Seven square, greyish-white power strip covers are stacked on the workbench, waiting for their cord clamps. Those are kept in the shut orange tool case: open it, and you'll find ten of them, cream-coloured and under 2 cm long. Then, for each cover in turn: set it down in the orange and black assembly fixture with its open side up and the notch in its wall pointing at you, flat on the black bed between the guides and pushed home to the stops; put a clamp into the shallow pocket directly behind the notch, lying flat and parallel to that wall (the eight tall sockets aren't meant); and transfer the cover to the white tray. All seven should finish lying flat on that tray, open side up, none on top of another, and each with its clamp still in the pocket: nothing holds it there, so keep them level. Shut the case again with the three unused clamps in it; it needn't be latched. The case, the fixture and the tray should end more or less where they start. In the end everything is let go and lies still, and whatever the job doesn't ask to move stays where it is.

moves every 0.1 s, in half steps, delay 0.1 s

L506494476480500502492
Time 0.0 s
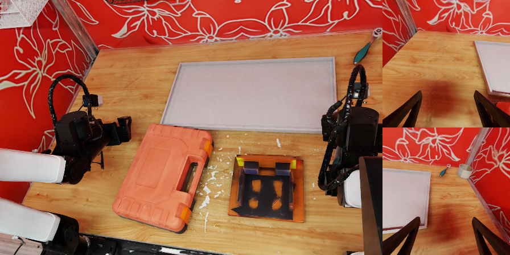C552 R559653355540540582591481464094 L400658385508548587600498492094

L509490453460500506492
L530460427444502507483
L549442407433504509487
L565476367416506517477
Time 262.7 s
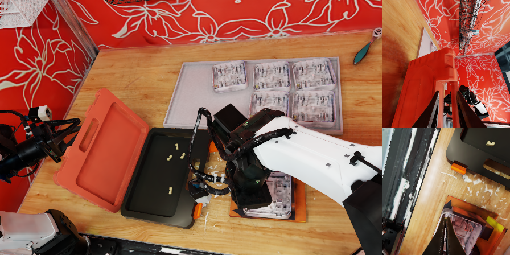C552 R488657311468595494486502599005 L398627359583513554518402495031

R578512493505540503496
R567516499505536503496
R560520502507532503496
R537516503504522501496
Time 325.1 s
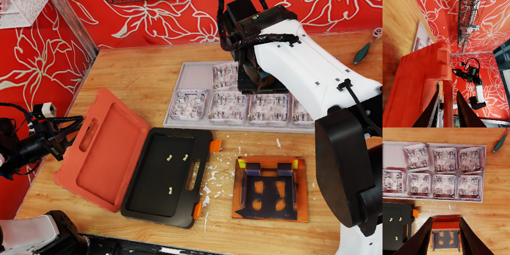C552 R510631366509591540598498482049 L402624358586512550516401497031

L500500500500502498495
L498496502502500500495
L498494502502500500495
L498494502502500500495
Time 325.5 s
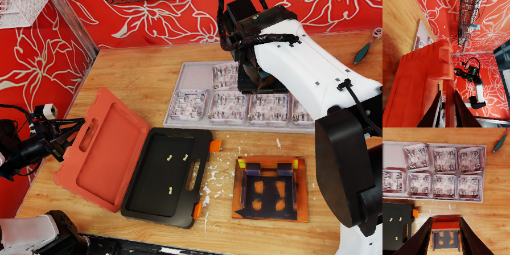C552 R510631366509591540598498482049 L402625357586512550516401497023

L502494500500502498495
L505494497500504498495
L515492495498508498495
L523492491498514498495
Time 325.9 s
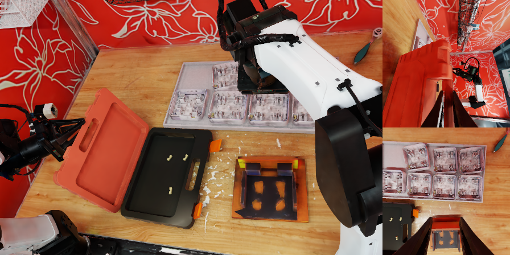C552 R510631366509591540598498482049 L403624357586512549515401497017

L533488491496520499500
L539486492493522497500
L547484491491522496509
L551482492489520494500
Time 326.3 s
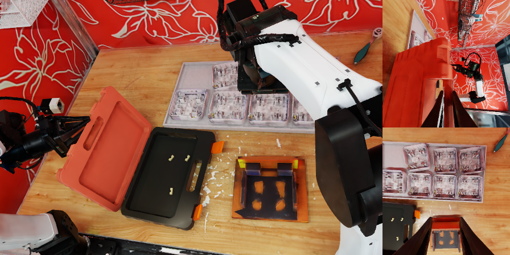C552 R510631366509591540598499482049 L407623357591513540517402495017

L557482491487512494500
L560484492487504496500
L560492492495494503500
L555500501499486506500
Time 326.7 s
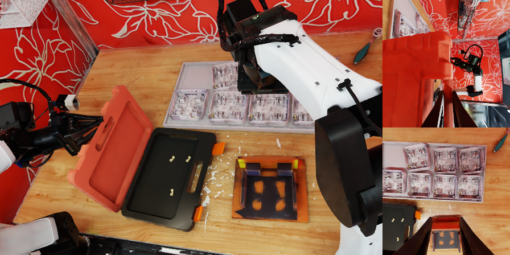C552 R510631366509591540598499482049 L418622353595513529515401497017

L553506500503486516500
L550508496507488523500
L528508509506486519500
L507506515507486513500
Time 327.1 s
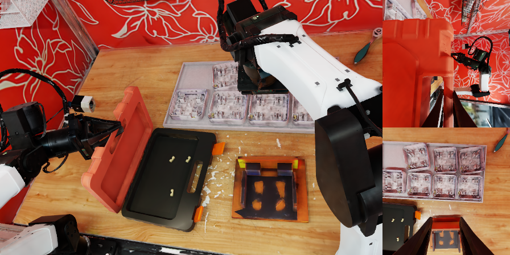C552 R510631366509591540598499482049 L429623348594520526522402496016

L494502522505486507500
L492500520505486505500
L492500520505486505500
L490500520505486505500
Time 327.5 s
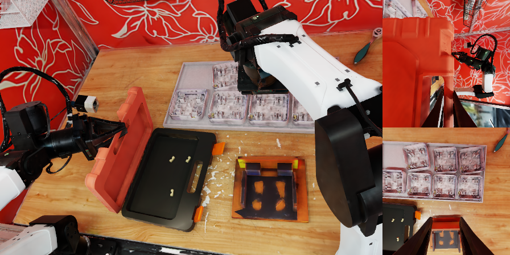C552 R510631366509591540598499482049 L430623348594522527524403495016

L491502518505490503500
L494502513503494504500
L498502509
L499502504
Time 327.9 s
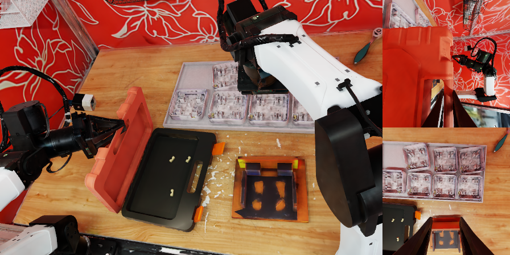C552 R510631366509591540598499482049 L429623349592523531526404494016

L499502504
hold
hold
hold
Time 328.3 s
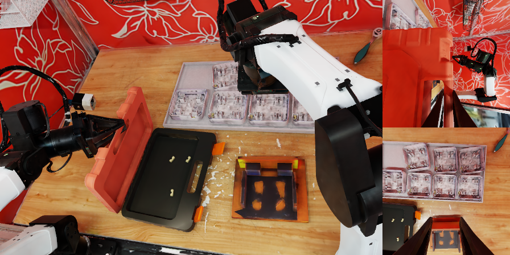C552 R510631366509591540598499482049 L429623350592523532526404494016

hold
hold
hold
L504506501499496504508
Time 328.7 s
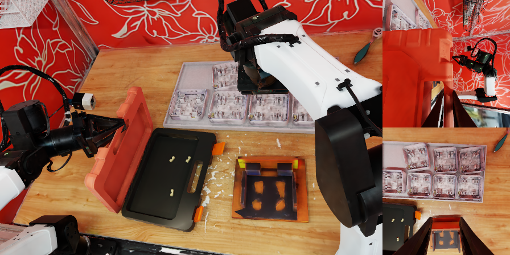C552 R510631366509591540598499482049 L429623350592523532526404494016

L511512504498492509500
L527522503500488520500
L537532503504484530500
L549544500507484544500
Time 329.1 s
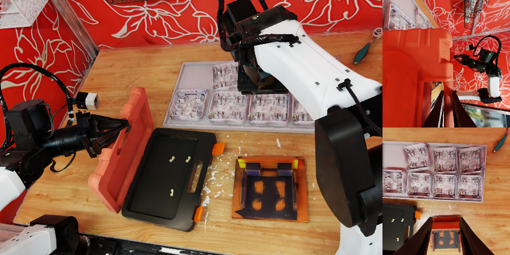C552 R510631366509591540598499482049 L433624349591527532531405491016

L553552498510484553500
L556562495514484562500
L555568497520482569500
L549576499523482573500
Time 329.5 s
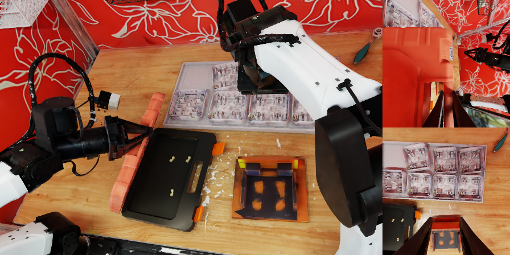C552 R510631366509591540598499482049 L445630346582547534554417485015

L544582497525484573500
L534586497525486573500
L530588496524488571500
L522588496521492567500
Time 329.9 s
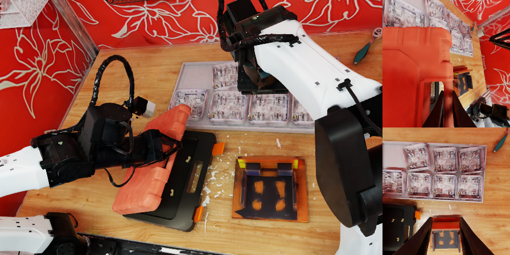C552 R510631366509591540598499482049 L457642342560569540580444477015

L513584495521494563500
L504576497519494555500
L500568498518496551500
L493558497514496542500
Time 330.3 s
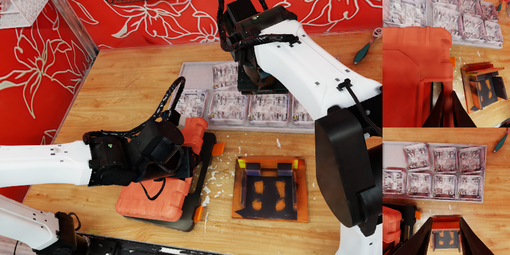C552 R510631366509591540598499482049 L463656341537580547592473473015

L491548498513498536500
L487536498510498529500
L487528498509498525500
L489522498506498519500
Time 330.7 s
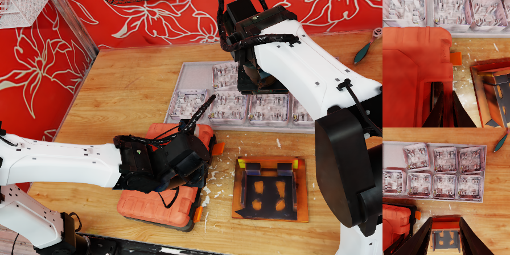C552 R510631366509591540598499482049 L464664340524583551595490472015

L491518498505500515500
L491512498504500511500
L491506498504500509500
L491504498502500508500
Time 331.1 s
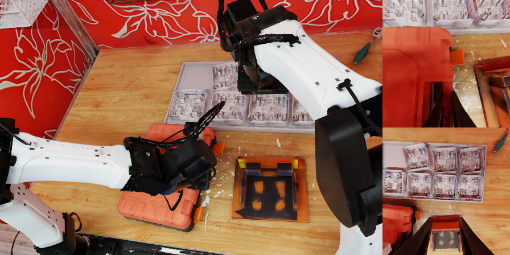C552 R510631366509591540598499482049 L464666340520583552596495472015

L491502498502498508500
L491502496503500505500
L491502498503500505500
L491502498
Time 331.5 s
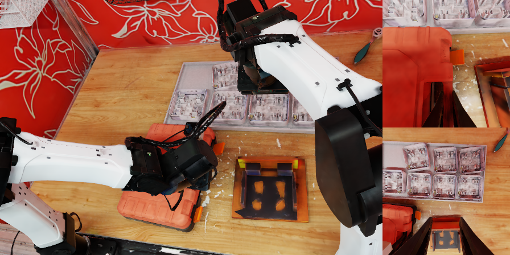C552 R510631366509591540598499482049 L464666340519583552596496472015

L491502498
L491502498
L494502499
L494502499
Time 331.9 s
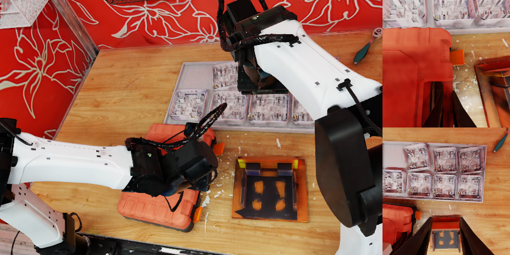C552 R510631366509591540598499482049 L464666340518583553596497472015

L496502499
L496502499
L496502499
L496502499
L496502499
L496502499
L496504499
L496502501
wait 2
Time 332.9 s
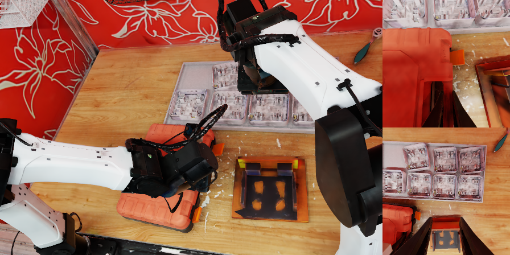C552 R510631366509591540598499482049 L463666340518583553596498471015

hold
L498504500500498502500
L496506501501498504500
L498506500501498504514
L498508502
L502508500
L500510500
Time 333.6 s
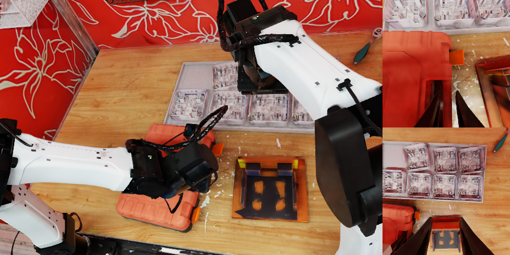C552 R510631366509591540598499482049 L463666340517582554596499471028

L500512498497500505500
L498512500
L496508499497500507500
L495504497497500507500
L493494497497500507500
L491486498497500507500
L491472498495500507500
L493460497497500507500
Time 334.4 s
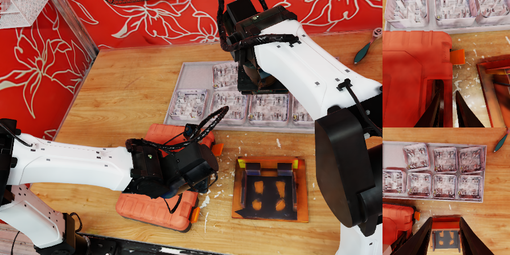C552 R510631366509591540598499482049 L462666339516583554596501471028

L497436496497502505500
L503418495496506503500
L485398499496520499506
L466388505495534495506
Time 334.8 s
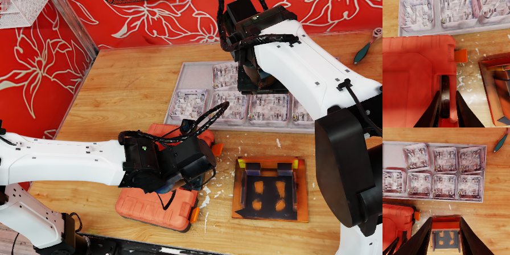C552 R510631366509591540598499482049 L459659339511584553595507470030

L437394510494540491510
L418412510495544493507
L432444507495536495507
L458460504495528493500
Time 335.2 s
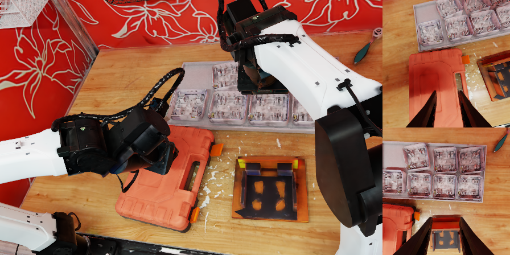C552 R510631366509591540598499482049 L446642343520583552591504458041

L494480499495520493500
L511492496495516493500
L521494494494512491500
L524492495496508489500
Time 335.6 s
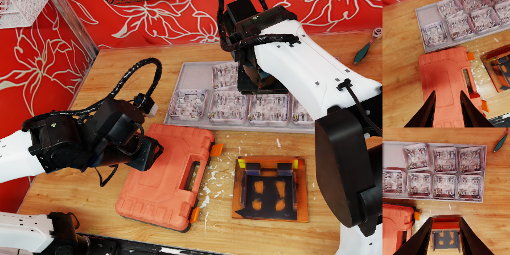C552 R510631366509591540598499482049 L441639343522584550587506451044

L524490497496506489500
L522490498495504487500
L520490500498504488500
L519488502500502490500
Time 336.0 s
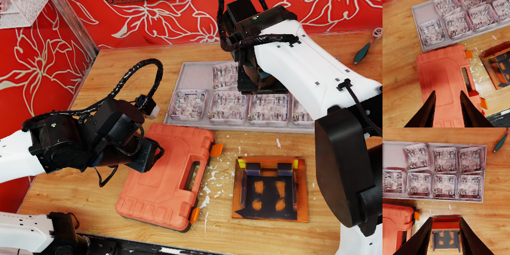C552 R510631366509591540598499482049 L441639342524585548586504449044

L515488503502502491500
L511490504503500493500
L507492505
L503492504
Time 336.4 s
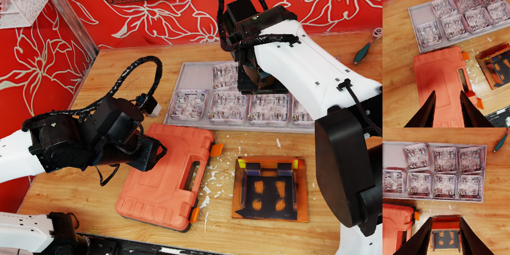C552 R510631366509591540598499482049 L443639342527584547586501449044

L500494502
L500496502
L500496502
hold
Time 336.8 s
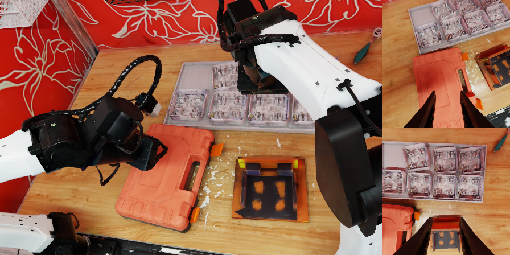C552 R510631366509591540598499482049 L443638343528583547586500449044

hold
hold
hold
hold
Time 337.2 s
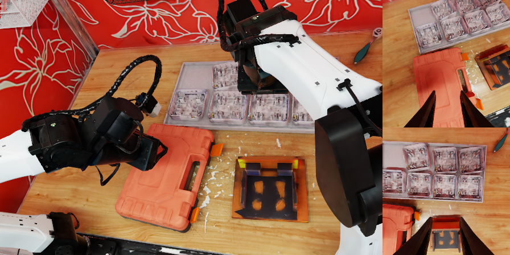C552 R510631366509591540598499482049 L444638343528583547586500449044

hold
hold
hold
hold
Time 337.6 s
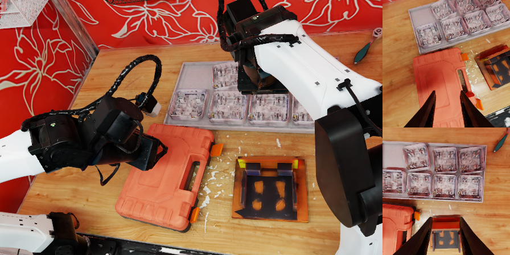C552 R510631366509591540598499482049 L444638343528583548586500449044

hold
hold
hold
hold
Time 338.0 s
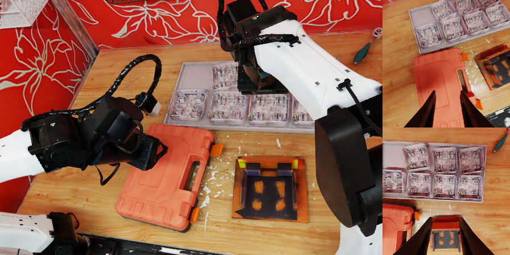C552 R510631366509591540598499482049 L444638343528583548586500449044

done
